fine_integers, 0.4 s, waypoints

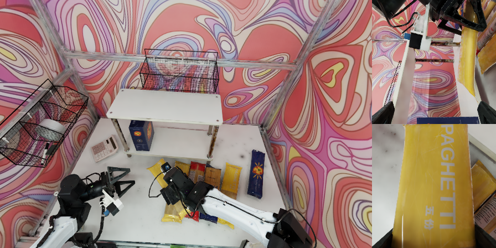R 235 -7 138, 47 39 -79, 65 -76 1, 80. L 230 163 216, 46 -89 -2, -3 0 -100, 93. Camera -61 -64 861, 68 2 -74, 5 -100 2
23504,-662,13758,-26109,-9656,-8934,8008,22974,16290,21562,-5020,19758,-19569,9337

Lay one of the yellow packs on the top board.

25093,-1931,19686,-21962,-13645,-9662,3951,22513,12428,21594,-3759,20459,-20302,9380
